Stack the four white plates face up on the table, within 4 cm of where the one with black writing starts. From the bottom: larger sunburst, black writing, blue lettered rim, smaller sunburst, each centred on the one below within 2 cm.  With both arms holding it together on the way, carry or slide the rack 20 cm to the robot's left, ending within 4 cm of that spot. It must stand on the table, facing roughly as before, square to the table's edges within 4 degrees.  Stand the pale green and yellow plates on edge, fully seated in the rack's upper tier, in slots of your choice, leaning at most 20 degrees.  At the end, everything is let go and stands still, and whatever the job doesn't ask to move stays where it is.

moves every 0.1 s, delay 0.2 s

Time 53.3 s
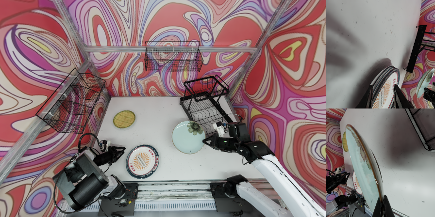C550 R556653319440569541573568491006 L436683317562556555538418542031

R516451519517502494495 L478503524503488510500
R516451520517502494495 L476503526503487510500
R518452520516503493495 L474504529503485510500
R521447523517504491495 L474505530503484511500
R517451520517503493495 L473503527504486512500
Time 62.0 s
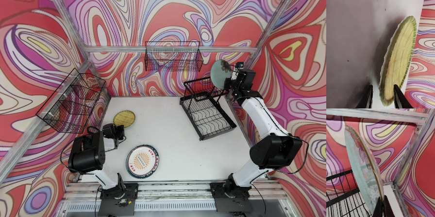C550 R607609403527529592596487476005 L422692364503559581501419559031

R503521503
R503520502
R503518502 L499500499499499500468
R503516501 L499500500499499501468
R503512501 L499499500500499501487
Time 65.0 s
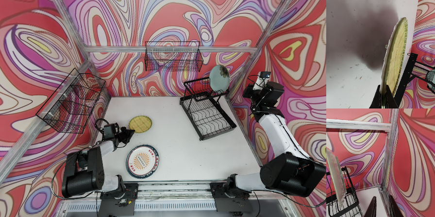C550 R628606384531515594595491470021 L448683351550557565526419552006

R498536506488498501500 L521480504516517497495
R498536505488498501500 L517482506515514498495
R498536505488498501500 L514485507515511498495
R498533504489498501500 L512488507514510498495
R499525502491499501500 L511488507514510498495
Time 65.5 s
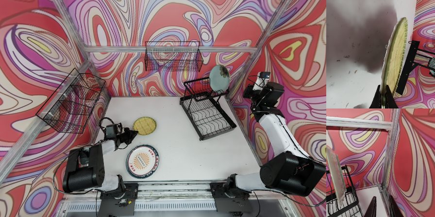C550 R628607384529517594596490472021 L454684349559554559531417546006

R499516500494499500500 L510486509515510498495
R499508499 L511485510515510498495
R499504499 L510484509515509497495
L509482509514508497495
L507480510514507498495
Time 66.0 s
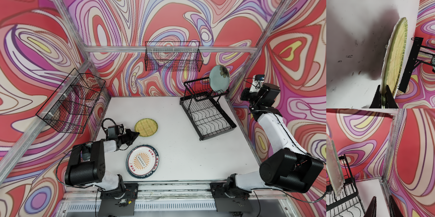C550 R627614385527526593596488475021 L456687348562554557533416544006

L507479510514507498495
L507479510514507498495
R501498500 L506479510514507498495
R501498500 L506481509512506498495
R500498500 L504484508510505498495
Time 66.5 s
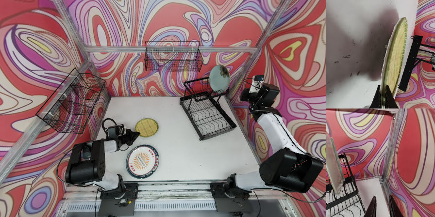C550 R627615385527526593596488475021 L457687348563552557533415541006

R500498500 L502488507507503499495
R500498500 L501492505505501500495
R500498500 L499495504
R500498500 L499497504
R500498500 L499499502
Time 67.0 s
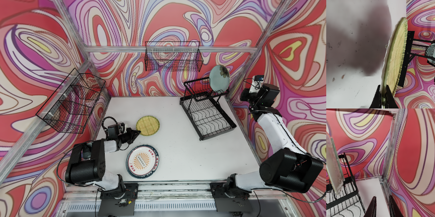C550 R627615385527526593596488475022 L458683349567546558533411532006

R500498500
R500498500
hold
R491503498499500503510 L499510501
R483509496498499505510 L499519500
R472517492495498509506 L499524500
R464520488494497512500 L500523498
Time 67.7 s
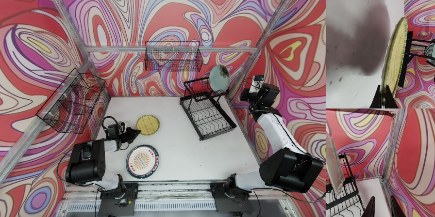C550 R627616385527527593596489475028 L458683350567545559533411530006

R471513488495498511500 L500516496
R472514487494499512500 L500511496
R470517486493499513500 L499510495
R464523485492499515500 L500512495
R462525484491499515500 L500512493
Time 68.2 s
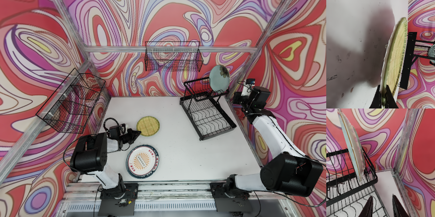C550 R614622383517534592598498482031 L458688352567545559534410529006

R463525484491499515500 L500511493
R465524484491499515500 L500509493
R465524484490499515500 L500508493497499500514
R464523484490499515500 L500508493497499500511
R463523484490499515500 L501508493497499500509
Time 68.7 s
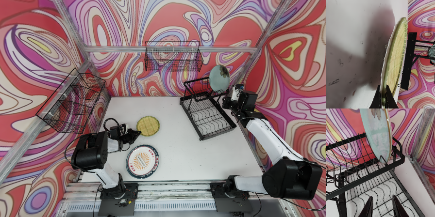C550 R598632379505545589598513488031 L458689352567544560534410528006

R462524483490499515500 L501508493496499499500
R463524483490499515500 L500507495496499499500
R463524483490499515500 L500504497497499500500
R463523483491499515500 L498503496
R463523483491498515500 L496502495
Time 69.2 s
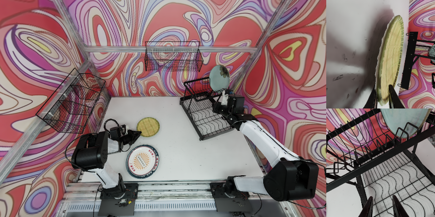C550 R582641375492555583596528490031 L458691351567544559533410529017

R462523484491498515500 L494501494
R462521486491498515500 L493499493
R461521487492498515500 L491496492
R461523488492498515500 L491494492
R461526488491498514500 L491492491
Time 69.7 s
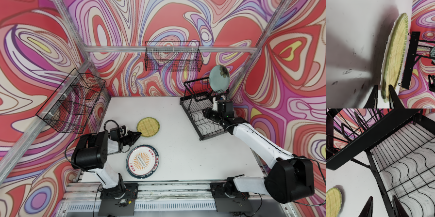C550 R567650369479561576590542491031 L457692349567546559533411532017

R461526489490498514500 L491492490
R460524490490498514500 L491491489
R460523490490498515500 L491489487
R459523489490498515500 L491487486
R459523488490498515500 L491487485
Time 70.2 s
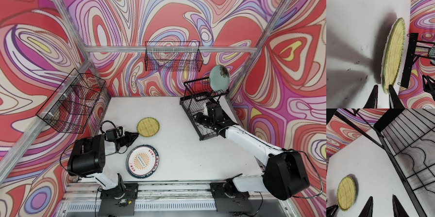C550 R551660364465564568583555491031 L453689347566546560533411531017

R458521489490498514500 L494487487
R458520489490498514500 L497486490499503499500
R457519490490498514500 L498485493
R458519489489498514500 L498483496
R458519489489498514500 L497482498
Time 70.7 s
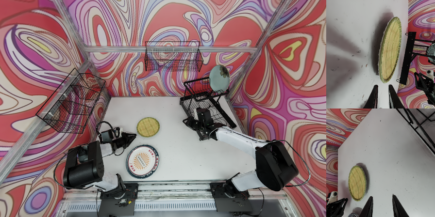C550 R534668360451564558573567488031 L451686343566546559533411532017

R458519489489498514500 L497481498
R457519489489498513500 L497485499
R457519489489498512500 L497488500
R457518489489498512500 L498492500
R470509495493499509500 L498492501
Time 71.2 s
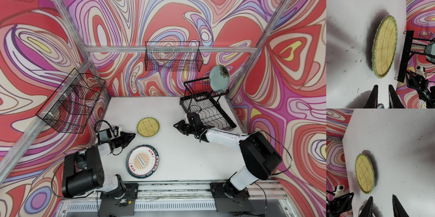C550 R518677355438563547563575482031 L450682342567546558533411532017

R472506499495500508500 L497491502
R473503502496500508500 L497491502503501500500
R471505501496499507500 L498492502503501500500
R474507499496499506500 L499495501
R481503501497500505500 L500498500
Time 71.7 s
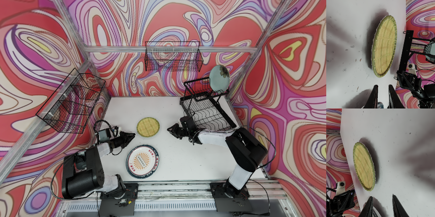C550 R507683351432561540557579476031 L450681342567546558533411532017

R484502503498500504500
R486501505499500503500
R486503505
R487504503
R488505503499500502500
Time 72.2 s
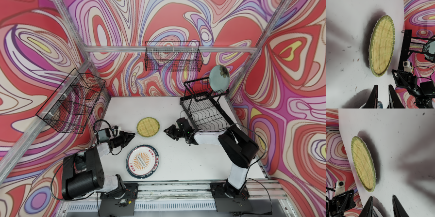C550 R502686351429560537553580474031 L450680342568545558533411530017

R488505503
R489504504
R491502504
R492499504
R494498504
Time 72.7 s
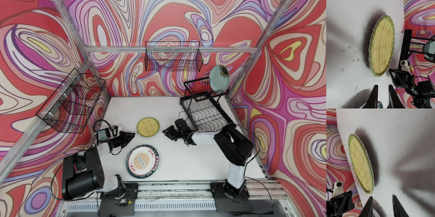C550 R500689350428559536553581473031 L450680342568545558533411530017

R494499504
R495500503
R495500503
R496500502
R498501501
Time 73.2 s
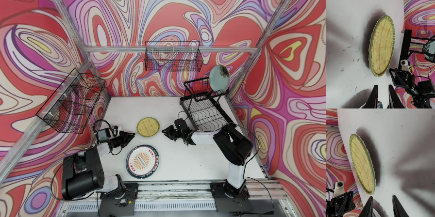C550 R499689351427558536552581473031 L450680342568545558533411530017

hold
R501502501
hold
hold
hold
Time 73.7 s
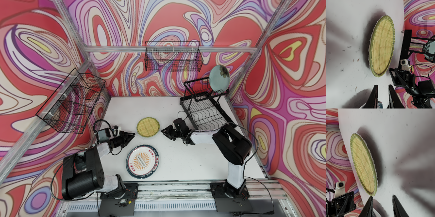C550 R497689351427558536552581473031 L450680342568545558533411530017

R501502499
hold
hold
hold
R496505498 L491500496500496500515
R490510497 L481500492500492500515
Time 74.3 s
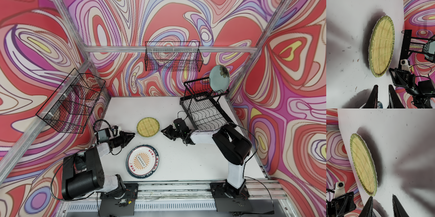C550 R497689351427558536552581473031 L450680342568545558533411530017

R486512500 L470500485499488500509
R484510505 L467504477498487500500
R487503508 L477507477497490499500
R490504508 L479509475496491498500
R490505506 L478509474497490497500
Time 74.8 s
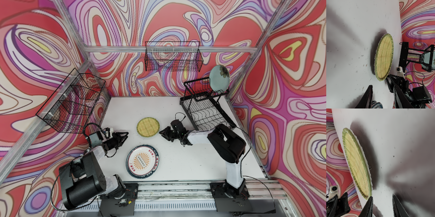C550 R493693351427559535553581473031 L437677340556544570530410533032

R492506504 L480508476497491497500
R491506504 L484508477497492497500
R491506504 L488507479498493497500
R489506505 L494507483498496497500
R489506504 L503506488498499497500
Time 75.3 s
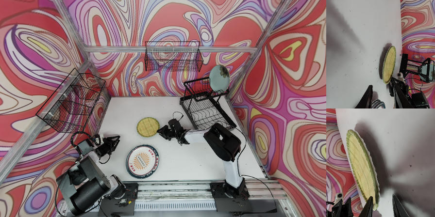C550 R489693354426557536551582474031 L425678334544545578524411538032

R492505503 L510506492498502496500
R493504502 L510506493498502496500
R497503501 L510505494498502497500
R498501500 L509506494498502497500
L508505495499501497500
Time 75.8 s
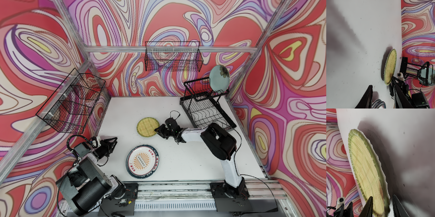C550 R485693356426557536551582474031 L422678332541545579523411539032

R500500500 L506503496
R500500500499501499468 L503502498
R500500499499501499468
R500499500500500500487
R505509495497500497494
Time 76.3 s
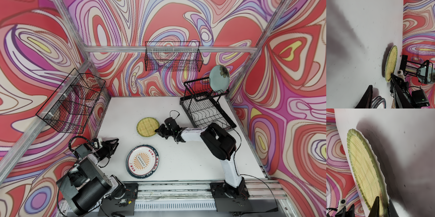C550 R484692357426557536551582474010 L424680330543545578520411540032

R506508495497500497494
R506508495497501497494
R506500495497500497494
R506493495497500497494
R505483495497500497494
R505472496498500497494
R504463498
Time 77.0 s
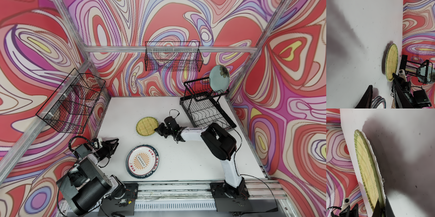C550 R483690357426557536550582474006 L424680330543545578521411540032

R503454501502500499494
R505443504505501500494
R507432507508501501494
R503435509510500503494
R506430511513499503494
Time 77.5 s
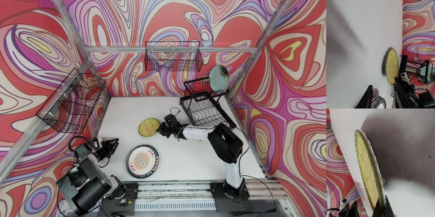C550 R488686354433566532557575466006 L424679331543545578521411539032

R511431511515499501494
R517430510515500499494
R521426512516500499494
R525425513517501499494
R527427512518501498494
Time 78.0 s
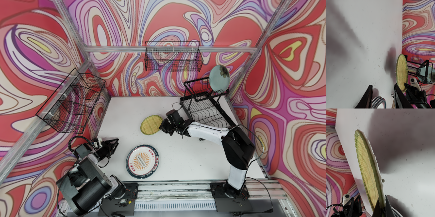C550 R493672352438570535563572470006 L424679331543545578521411539032

R520441510515500499494
R520443509515500498494
R523442509515500497494
R528437509517501496494
R521439510516501499495
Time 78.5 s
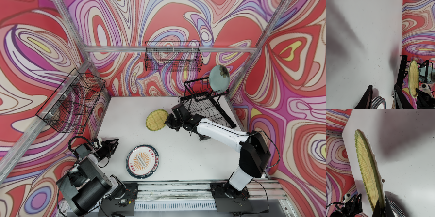C550 R503659353445572542569568475006 L424679331543545578521411539032

R522437510517501499494
R524439509517501498495
R529437509517501496494
R523442509516501498494
R523439509517501498494
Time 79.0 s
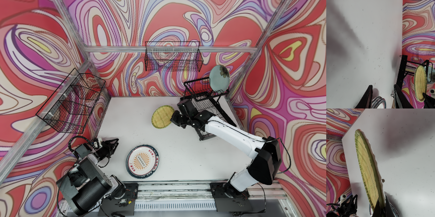C550 R513649352453574548576562479006 L424679331543545578521411539032

R526440507517501497494
R531437506517502496494
R525442507516501498495
R525441505517501498495
R527442504517501497495
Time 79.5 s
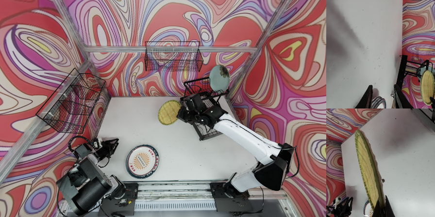C550 R522637353461574555582556483006 L424679331543545578521411539032

R531439503518502496495
R526443504517502499495
R527441502518502499495
R529442500519502498495
R533439500520503497495
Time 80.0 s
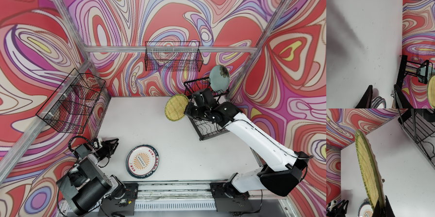C550 R531626352468571562586549488006 L424679331543545578521411539032

R527444501518503499495
R529442501519503498495
R531443499519503497495
R536441498520503496495
R529446499519503498495
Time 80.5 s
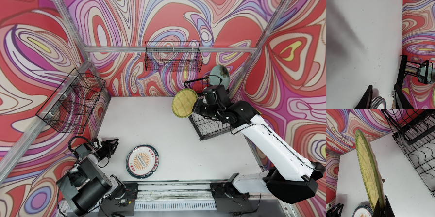C550 R541615350475567570590543491006 L424679331543545578521411539032

R531444499520503498495
R532444500521504496495
R538441501522504495495
R530446501520504497495
R532446506520504495495
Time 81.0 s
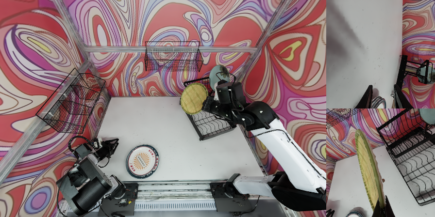C550 R552606349483560578593536493006 L424679331543545578521411539032

R533446511520504493495
R537447516521504491495
R536451524520504490495
R532455531520502489495
R529455537520501489495
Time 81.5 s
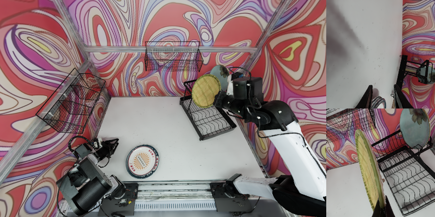C550 R564596351494552585597525492006 L424679331543545578521411539032

R517458530518500492495
R514459531518498493495
R516459533518498493495
R523460539518499492495
R517461532517499495495
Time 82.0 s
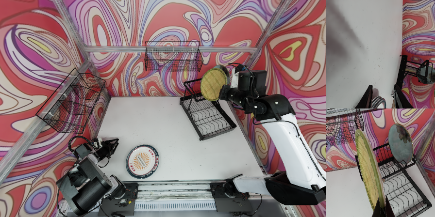C550 R575594362504548587599509490006 L424679331543545578521411540032

R515463532517497495495
R517463532517497494495
R522463538518498493495
R517463531518498494495
R515466532517497494495
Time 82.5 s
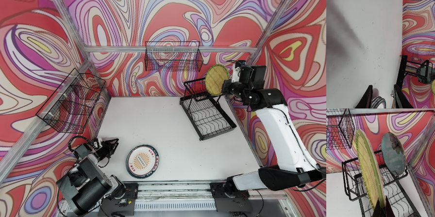C550 R584596374510546588599499489006 L424679331543545578521411540032

R516466533518497494495
R520468537518498493495
R518473540517498494495
R513475538517498494495
R506470530517497496495
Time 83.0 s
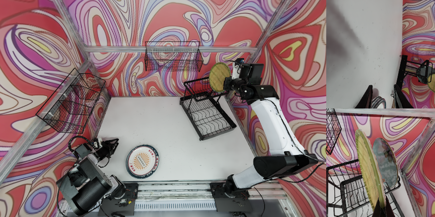C550 R593600386515544588599490488006 L424679331543545578521411540032

R502467525518497498495
R500467521518498499495
R500468520517498499495
R500470517516498500495
R500474515514498500495
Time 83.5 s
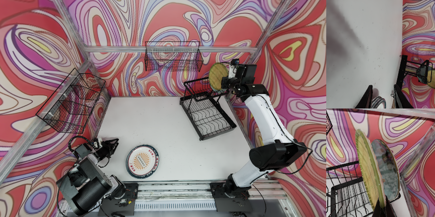C550 R595604395516542589598486489006 L424679331543545578521411540032

R499474514514499500495
R499476513513499500495
R498478513513499500495
R498479513512499500495
R498480513512499500495
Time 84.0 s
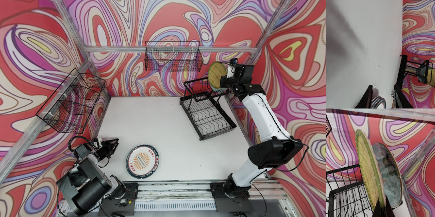C550 R594605399516540590598486489006 L424679331543545578521411540032

R498477511513499500495
R499474509513499500495
R499472507513499500495
R499470507513499500495
R499471507513499500495
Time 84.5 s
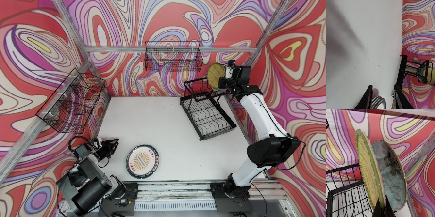C550 R594608401516540590598485489006 L424679331543545578521411540032

R499471506513499500495
R499473506512499501495
R499476504510499501495
R499480502508499501495
R499485501506499500495
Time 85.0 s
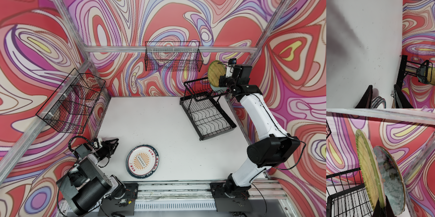C550 R594605402516535592598486488006 L424679331543545578521411540032

R500488500504499500495
R500492498
R500495497
R500496497
R501496497
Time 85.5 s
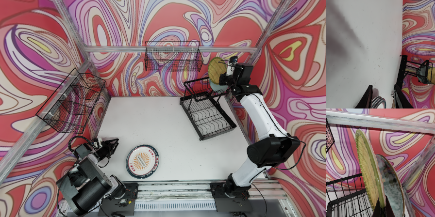C550 R594602403515530594598486488006 L424679331543545578521411540032

R501496497
R500497497
R500498498
hold
hold
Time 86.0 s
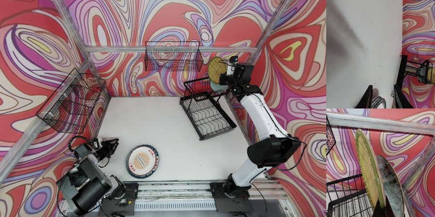C550 R594600403515530594598487489006 L424679331543545578521411540032

R500502500
R500502500
R500502500
R500502500
R500502500
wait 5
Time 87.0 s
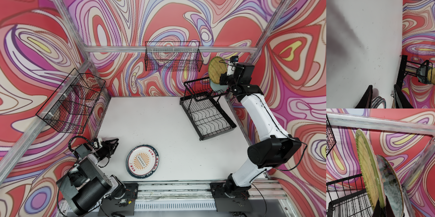C550 R594600402515530594598487489006 L424679331543545578521411540032

hold
R503501500499501500495 L509499502501503502519
R507503499498501500495 L518498503502506504519
R510506501 L530497505504511507510
R513508503 L537496507505514510500
R514511504 L540495509506516512500
R512515505 L540496510506516513500
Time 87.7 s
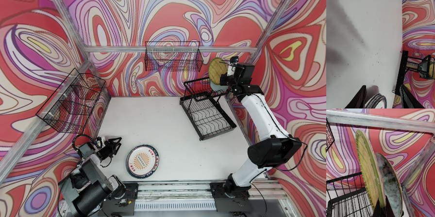C550 R595601402515531594598486488006 L431679331548544575526410536050

R507515505 L530496509506511511500
R504514504 L529496509506511511500
R503511504 L531496509507511512500
R503510503 L529495509507511511500
R504508502503499500495 L530493510508511511500
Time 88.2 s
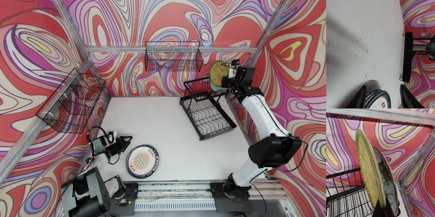C550 R599607403516534593598486488006 L447678333560546566542412524050

R503506501504499500495 L531493511508511512500
R503504501504499500495 L529491512509510511500
R502504500504500500495 L531488514510510511500
R502505500504500500495 L532485517511510511500
R502506500504500501495 L532485517511510511500
